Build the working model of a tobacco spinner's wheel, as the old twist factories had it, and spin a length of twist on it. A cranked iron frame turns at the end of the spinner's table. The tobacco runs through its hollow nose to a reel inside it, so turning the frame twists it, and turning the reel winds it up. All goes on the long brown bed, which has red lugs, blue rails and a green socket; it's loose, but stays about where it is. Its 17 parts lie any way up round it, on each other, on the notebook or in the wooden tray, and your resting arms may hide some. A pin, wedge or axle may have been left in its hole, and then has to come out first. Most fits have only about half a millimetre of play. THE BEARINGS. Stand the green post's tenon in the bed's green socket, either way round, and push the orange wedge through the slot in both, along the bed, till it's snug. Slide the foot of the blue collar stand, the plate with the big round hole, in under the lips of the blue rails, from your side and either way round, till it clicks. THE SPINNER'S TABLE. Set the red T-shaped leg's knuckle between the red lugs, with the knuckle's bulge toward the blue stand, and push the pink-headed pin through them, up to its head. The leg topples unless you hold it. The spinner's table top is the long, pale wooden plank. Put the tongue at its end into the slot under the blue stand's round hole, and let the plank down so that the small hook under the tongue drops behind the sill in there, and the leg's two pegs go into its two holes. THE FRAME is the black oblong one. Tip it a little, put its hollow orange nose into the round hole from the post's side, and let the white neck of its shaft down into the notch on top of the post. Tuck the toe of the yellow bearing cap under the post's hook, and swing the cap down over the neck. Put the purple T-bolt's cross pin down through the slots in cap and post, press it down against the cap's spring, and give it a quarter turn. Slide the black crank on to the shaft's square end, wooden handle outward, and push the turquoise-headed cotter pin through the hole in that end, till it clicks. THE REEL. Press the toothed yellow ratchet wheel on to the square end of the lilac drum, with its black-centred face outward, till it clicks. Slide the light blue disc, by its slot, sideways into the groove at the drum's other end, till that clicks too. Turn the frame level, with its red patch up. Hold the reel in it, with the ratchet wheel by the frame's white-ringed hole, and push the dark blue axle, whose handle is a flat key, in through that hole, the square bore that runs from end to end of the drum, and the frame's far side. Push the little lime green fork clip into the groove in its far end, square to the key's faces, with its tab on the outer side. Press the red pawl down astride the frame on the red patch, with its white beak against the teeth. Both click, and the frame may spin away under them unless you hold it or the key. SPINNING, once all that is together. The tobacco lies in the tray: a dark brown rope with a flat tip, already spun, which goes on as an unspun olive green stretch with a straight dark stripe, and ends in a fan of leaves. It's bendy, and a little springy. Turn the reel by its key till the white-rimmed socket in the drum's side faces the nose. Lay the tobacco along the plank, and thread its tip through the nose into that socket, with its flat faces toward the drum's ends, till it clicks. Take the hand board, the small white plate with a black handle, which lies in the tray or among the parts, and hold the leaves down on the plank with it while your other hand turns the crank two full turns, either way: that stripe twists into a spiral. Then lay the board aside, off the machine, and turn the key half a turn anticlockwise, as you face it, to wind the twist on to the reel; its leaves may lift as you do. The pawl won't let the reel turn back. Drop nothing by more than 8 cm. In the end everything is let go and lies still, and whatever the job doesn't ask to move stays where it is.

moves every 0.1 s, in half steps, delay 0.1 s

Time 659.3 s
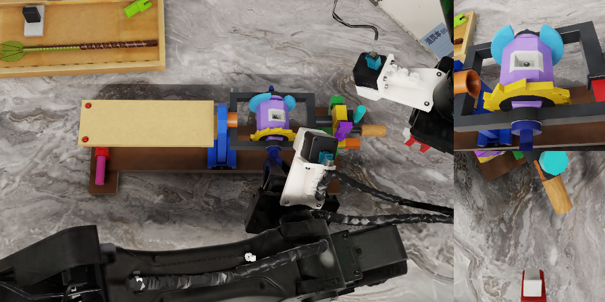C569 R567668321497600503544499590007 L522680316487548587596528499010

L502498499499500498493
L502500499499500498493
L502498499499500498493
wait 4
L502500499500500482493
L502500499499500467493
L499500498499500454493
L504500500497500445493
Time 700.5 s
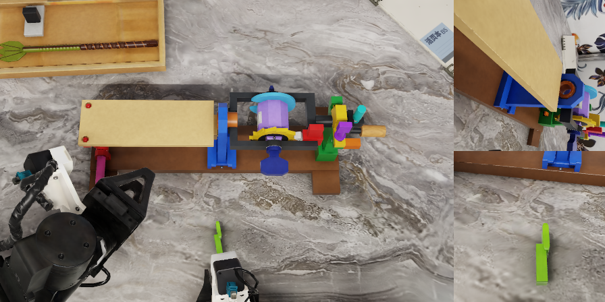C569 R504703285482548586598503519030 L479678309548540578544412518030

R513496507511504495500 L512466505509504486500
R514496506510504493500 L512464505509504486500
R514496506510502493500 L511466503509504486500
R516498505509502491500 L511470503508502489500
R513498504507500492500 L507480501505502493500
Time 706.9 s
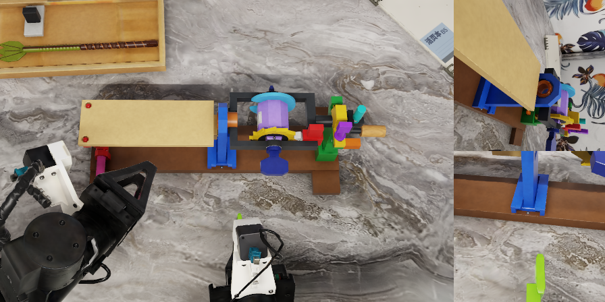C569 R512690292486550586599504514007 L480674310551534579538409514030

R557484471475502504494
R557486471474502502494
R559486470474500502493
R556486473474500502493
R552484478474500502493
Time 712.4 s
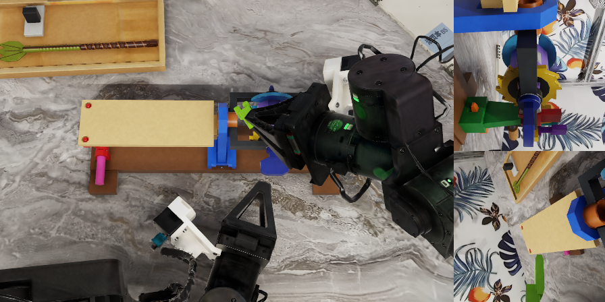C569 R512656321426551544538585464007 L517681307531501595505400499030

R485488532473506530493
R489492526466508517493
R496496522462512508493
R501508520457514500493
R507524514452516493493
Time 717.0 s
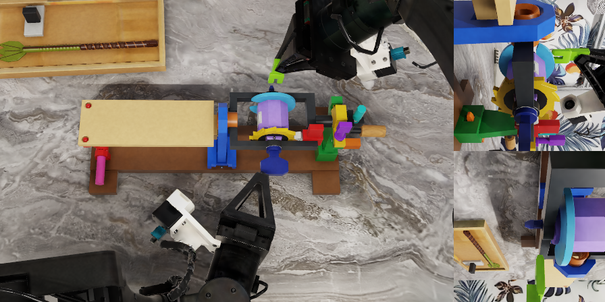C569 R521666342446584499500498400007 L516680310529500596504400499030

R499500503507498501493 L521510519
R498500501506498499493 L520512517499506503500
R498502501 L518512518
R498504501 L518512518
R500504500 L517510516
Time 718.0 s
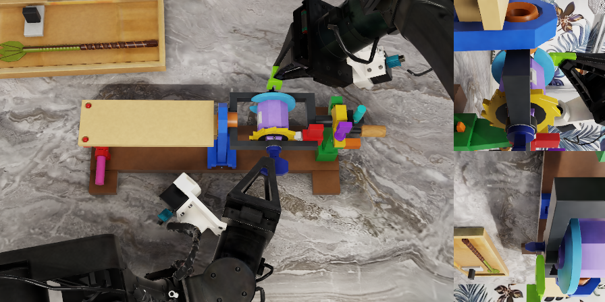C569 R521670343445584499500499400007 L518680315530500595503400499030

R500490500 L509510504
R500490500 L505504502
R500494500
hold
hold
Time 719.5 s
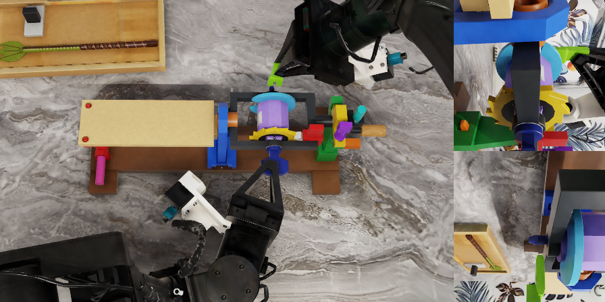C569 R522668343445584501500501400007 L520681316531500595505400499007

hold
R499506498
R499512498
R498516496
R500518496
R500510496
R499504498
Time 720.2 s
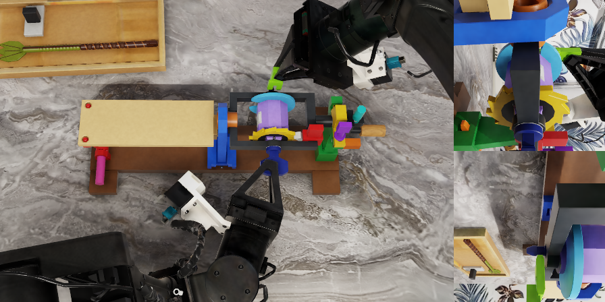C569 R522671343446584501500501400007 L520681316531500595505400498007

hold
hold
hold
R500500496
hold
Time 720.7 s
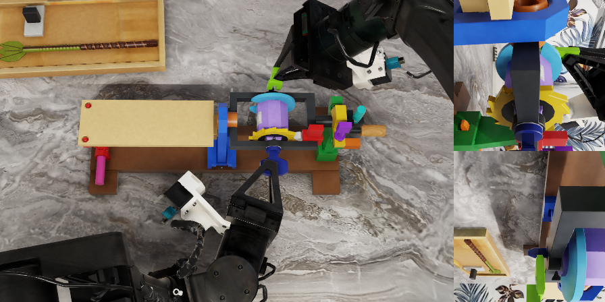C569 R522671343445584501500501400007 L520681316531500595505400498007

hold
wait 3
R496502497
R495502496
R495502496
R496500497
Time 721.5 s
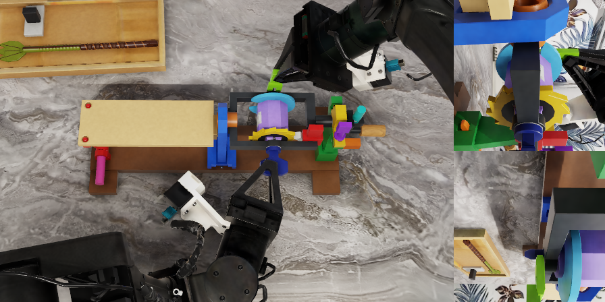C569 R522671342445584501500501400007 L520681316531500595505400498007

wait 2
R497502499
R497506499
R498508501
R500508500
R500506500
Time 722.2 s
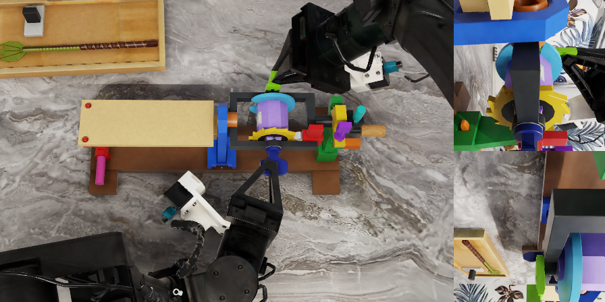C569 R521672342445584501500502400007 L520681316531500595505400498007

hold
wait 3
R500504500
R500508500
R500510500
R500514500
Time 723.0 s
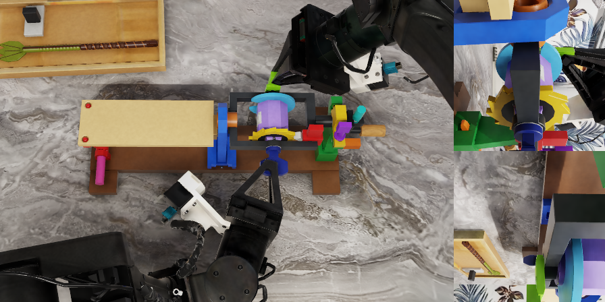C569 R521673342445584502500502400007 L519681316531500595505400498007

R500518500498498501494
R500520500
R500524500
R500528500
R500528500
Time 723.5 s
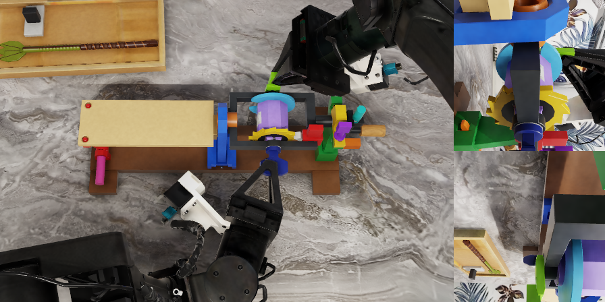C569 R521673342445583503500504400007 L519681316531500595505400498007

R500528500
R500528500
R500528500495498498494
R501528497495498498494
R500524500
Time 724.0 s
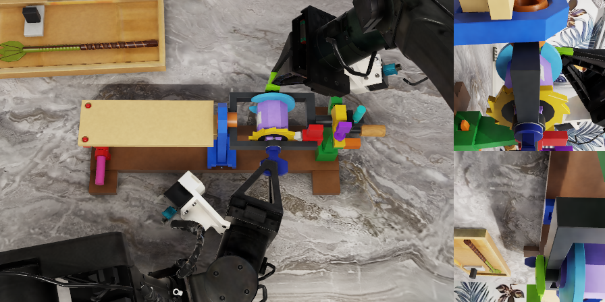C569 R521673342444583503500504400007 L519681316531500595505400498007

R500522500
R500520500
R500516500
R500508500
R502504499
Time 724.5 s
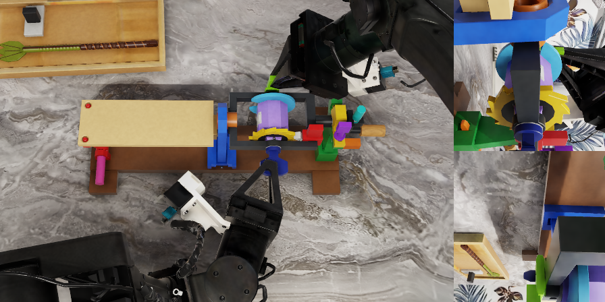C569 R521675342444583502501503400007 L519681316531500595505400498007

R502504499
R502502499497500499514
R502500499500500500514
R502500499500500500512
R500492500
R501486502
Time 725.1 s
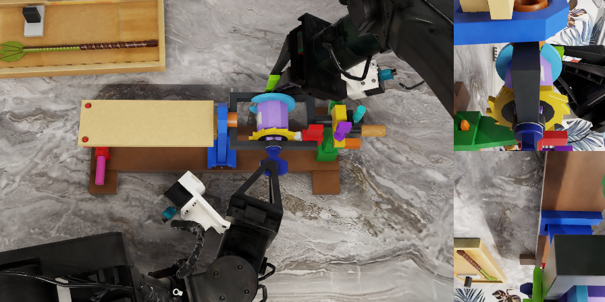C569 R521677342445584500501501400020 L519681316531500595505400498007

R501486502
R501486502
R501486502
R499488503
R500488500
R501488502
R501488502
R498488501
R498490501
R498492501
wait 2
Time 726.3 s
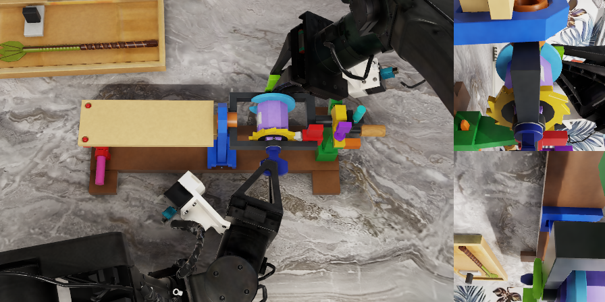C569 R521676342445583501501502400020 L519681316531500595505400498007

hold
L500500500500500500518
L500500500500500500518
L500500500500500500515
hold
hold
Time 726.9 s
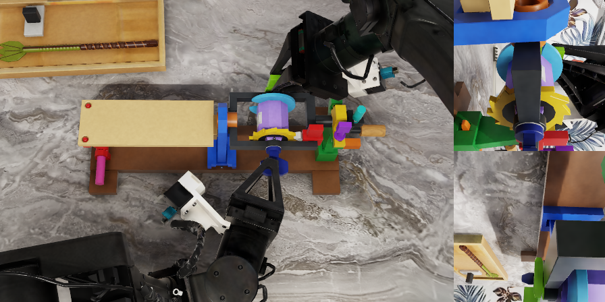C569 R521676342445583502501503400020 L519681316531500595505400499024

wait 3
R517474498 L490498471
R533448499 L477498442
R534428487512488489538 L469492453502504508509
R530420476522476477538 L469476475504506512509
R519434454533462463521 L466466513506508520505
R510448445537452454500 L465470533506512529500
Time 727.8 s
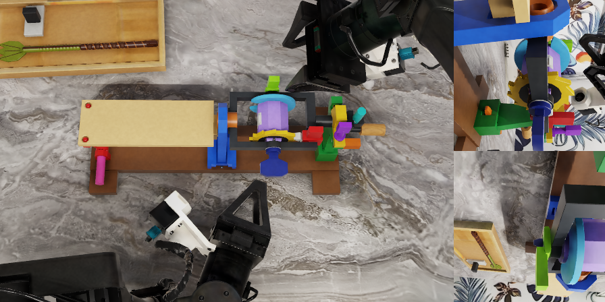C569 R525663342450586508508514401058 L513682309533503594514401498032

R507474444542450447500 L470480538505516536500
R512488453548452444500 L475488535505520540500
R517502462551454442500 L482494530504524543500
R519512468553454441500 L482496530503526546500
R518512477556456442500 L482494530503526546500
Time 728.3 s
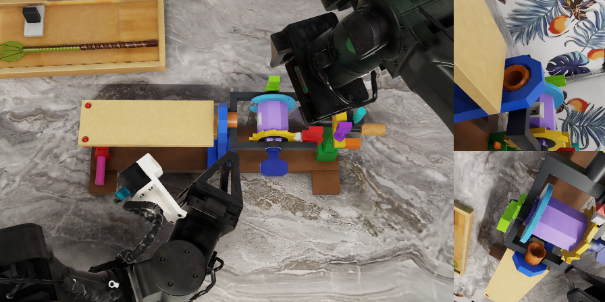C569 R523658329469593518542531415058 L505679318537508593532405496032

R514510484558456443500 L482494530503526546500
R511506487561456444500 L481498528503526546500
R511502490563456443500 L480502526501526546500
R511500495566458444500 L474508529502524548500
R511500499566458444500 L476508528501526549500
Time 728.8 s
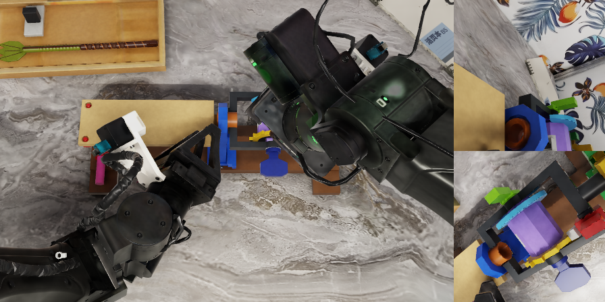C569 R522660319489589545579535450058 L497676327543517588555417489032

R508502503566458446500 L475508526501528549500
R506500504566458446500 L474508529501526551500
R502510499563466452500 L475508531501524551500
R499520494560472456500 L476506532501524549500
R497542495553480464500 L474506532501524549500
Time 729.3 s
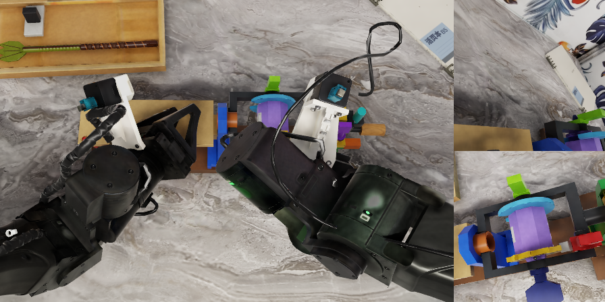C569 R523664313495573568597521484058 L491675333548527584571432481032

R495558496548486471500 L472504533501524549500
R496564502545492479500 L474500532502524548500
R494564501544494484500 L474496532503526546500
R491534509534498492500 L488490520503522532500
R492508515525502496500 L502484508505518518500
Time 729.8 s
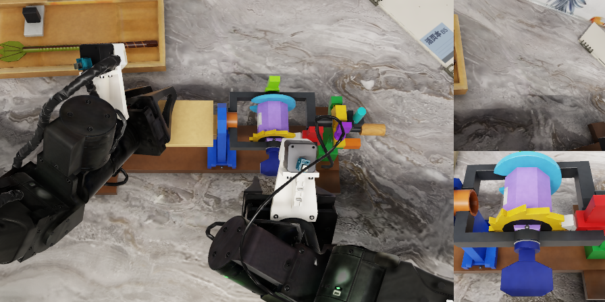C569 R523681308497556583600503502058 L482678341545543579586457475032

R494488519519504502500 L513478500505514506500
R498490514513504500500 L514474502507510501500
R505498509509504495500 L514474502506508499500
R508504507506504495500 L514474502505506497500
R509506504505504493500 L512474505505504497500
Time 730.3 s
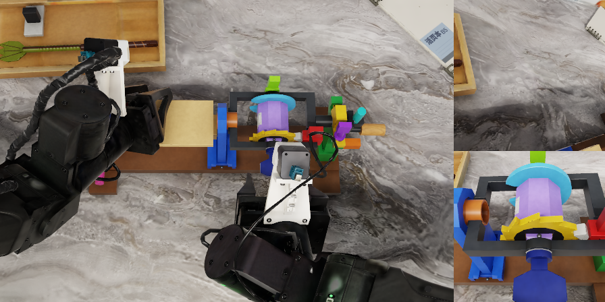C569 R521679310496550586600506501058 L483678341547545576587461470032

R507508501502502495500 L507476505505502497500
R504506500 L505482504
L501492502
hold
hold
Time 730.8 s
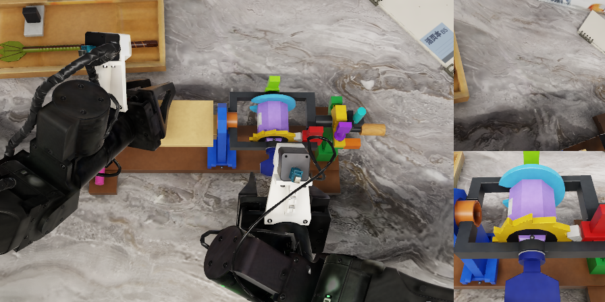C569 R522679311498549587600504500058 L484675341548543576586460468032

L488496515501504511500
L476494528503508523500
L465496536503512532500
L458508537502514539500
L459524530498518544500
L462534526497520547500
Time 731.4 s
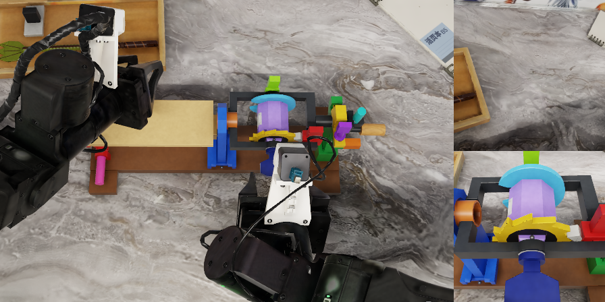C569 R522679311498549587600504500058 L479670348545545577589473463032

L463544524493526539500
L464550521492532533500
L465552520490540525500
L472550519492544520500
L478548518492550515500
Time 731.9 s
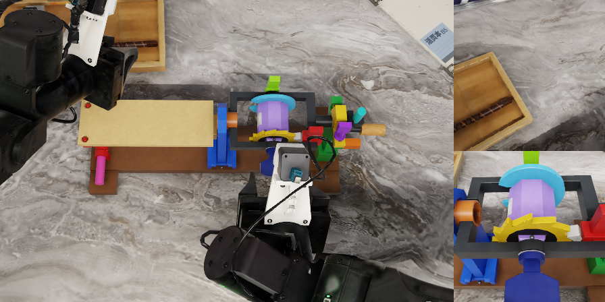C569 R522679311498549587600503500058 L470673355546554571586492451032

L482548514493552513500
L483550511493552513500
L483552506492552511500
L483554506492552511500
L480554506489552510500
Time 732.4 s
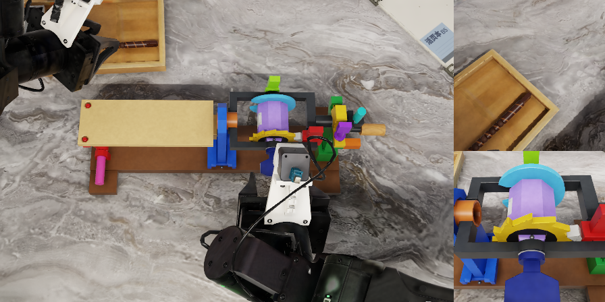C569 R522679311498549587600503500058 L464679362557559557571499430032

L478556505489552510500
L478558500488552508500
L477560494487550509500
L477562490486550507500
L477560490483550506500
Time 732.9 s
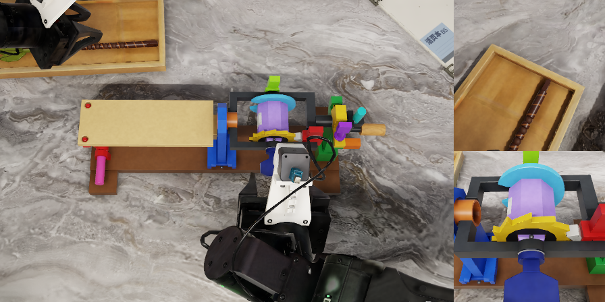C569 R522679311498549587600503500058 L457684370565564540549505413032

L476560488483550506500
L484552477481538503500
L486552469480534501500
L490548467479530499500
L488544477481528498500
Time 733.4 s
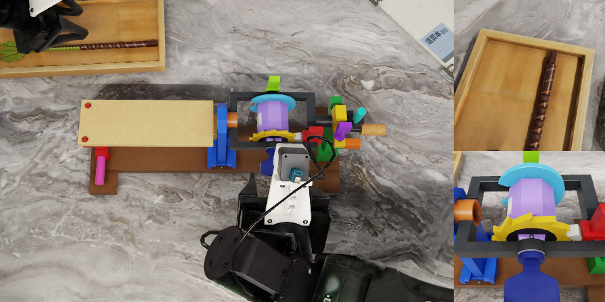C569 R522680311498549587600503501058 L452689374567570524527508404032

L491544473480520497500
L492542471479518498500
L494538471478516496500
L494536479480516497500
L490540476480514497500
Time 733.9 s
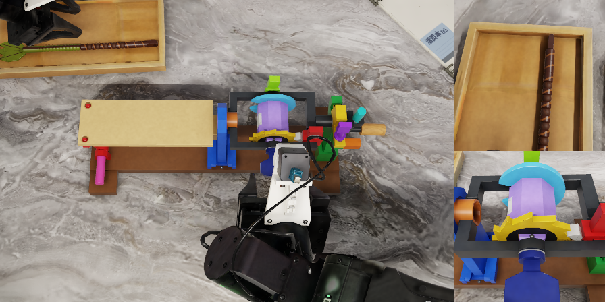C569 R522680311498550587600503501058 L450691376567572516514509401032

L489542474479514498500
L491540473478512496500
L494536471478508496500
L499534467478504496500
L501532466478500496500
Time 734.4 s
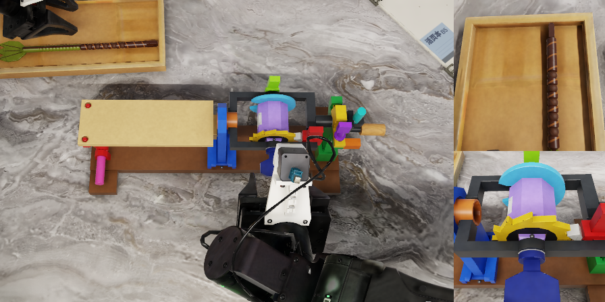C569 R522680311498550587600503501058 L448693377567573511506509401032

L499530471479498495500
L500530473479498495500
L499530476482498496500
L502524481485498497500
L503514487491500496500
